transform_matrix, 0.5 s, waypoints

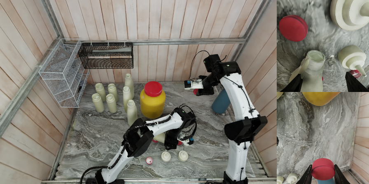R 433 -191 263, 29 21 -93, 95 2 30, 38. L 225 -33 57, -8 16 -98, -97 20 11, 75. Camera -139 101 911, 66 4 -75, 3 -100 -3
right matrix: -0.078 0.953 0.292 0.433 0.978 0.016 0.208 -0.191 0.194 0.302 -0.933 0.263; gripper: 0.038
left matrix: -0.211 -0.974 -0.080 0.225 -0.968 0.196 0.157 -0.033 -0.137 0.110 -0.984 0.057; gripper: 0.075

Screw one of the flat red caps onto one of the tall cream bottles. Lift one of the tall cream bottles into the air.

right matrix: -0.079 0.951 0.300 0.432 0.977 0.014 0.212 -0.192 0.198 0.310 -0.930 0.266; gripper: 0.000
left matrix: -0.218 -0.963 -0.160 0.209 -0.951 0.172 0.259 -0.013 -0.221 0.209 -0.953 0.040
